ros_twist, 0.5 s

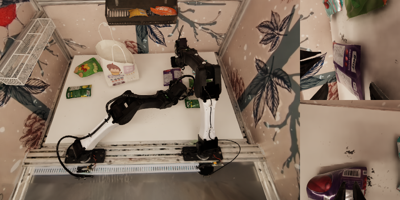R 568 -222 83, 55 6 -83, 10 -99 0, 13. L 425 -204 44, 89 -22 -41, -41 5 -91, 60. Camera -182 -43 855, 52 0 -85, -2 -100 -2

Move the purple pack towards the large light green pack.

right_twist: {linear: {x: 0.000, y: 0.001, z: -0.027}, angular: {x: -0.01, y: 0.00, z: -0.01}}
right_gripper: {position: 0.012}
left_twist: {linear: {x: 0.000, y: 0.000, z: 0.000}, angular: {x: 0.00, y: 0.00, z: 0.00}}
left_gripper: {position: 0.060}
